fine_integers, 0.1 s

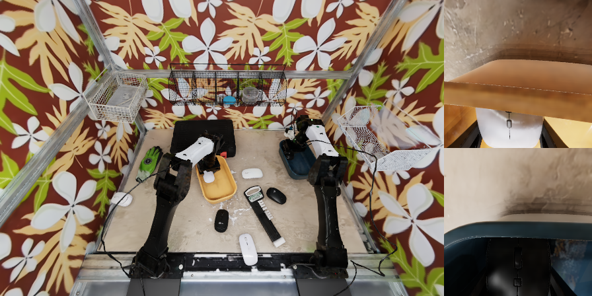R 536 -321 34, 12 15 -98, 13 -98 -13, 60. L 399 135 31, -5 12 -99, 35 -93 -13, 56. Camera -46 63 795, 63 0 -78, 0 -100 0
53629,-32076,3352,-29878,-1906,-1885,5964,39930,13519,3065,-29667,-5385,359,5598

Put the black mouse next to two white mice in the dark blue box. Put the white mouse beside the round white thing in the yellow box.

53625,-32103,3347,-29893,-1915,-1852,5593,39930,13519,3065,-29681,-5367,332,5279
